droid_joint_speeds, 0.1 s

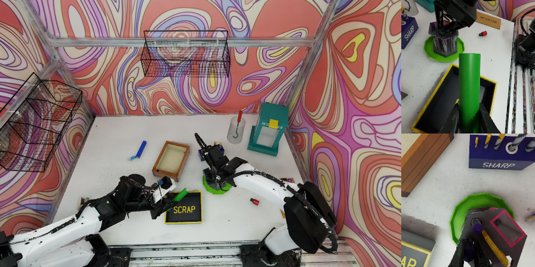R joints 38 84 55 -33 9 16, 289 -112 101, 44 15 -88, 33 -94 0, 13. L joints -46 57 25 -2 25 7, 166 40 134, 23 -82 -52, -92 -36 15, 20. Camera -124 -49 874, 64 -2 -77, -3 -100 0

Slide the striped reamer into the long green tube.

[0.01, -0.04, 0.44, -0.55, 0.00, -0.01, 0.89, 0.00, 0.00, 0.00, 0.00, 0.00, 0.00, 1.00]
